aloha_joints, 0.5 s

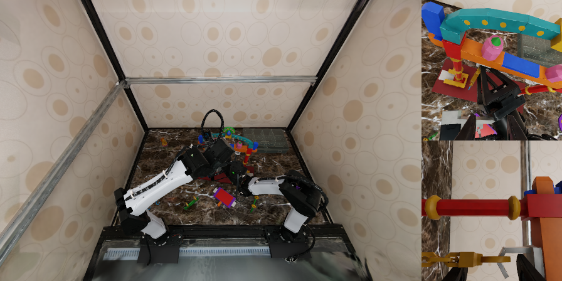R joints 52 100 44 55 21 -89, 356 29 218, 87 49 -2, 2 0 100, 48. L joints -58 86 97 -63 -31 -57, 265 38 325, 70 -18 -69, 3 -96 29, 29. Camera -126 71 897, 65 -2 -76, -2 -100 0
[-1.005, 1.493, 1.690, -1.107, -0.540, -0.994, 0.32, 0.900, 1.750, 0.776, 0.954, 0.360, -1.562, 0.53]

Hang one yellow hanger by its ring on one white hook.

[-1.005, 1.493, 1.690, -1.107, -0.540, -0.994, 0.33, 0.913, 1.679, 0.690, 0.959, 0.384, -1.566, 0.52]
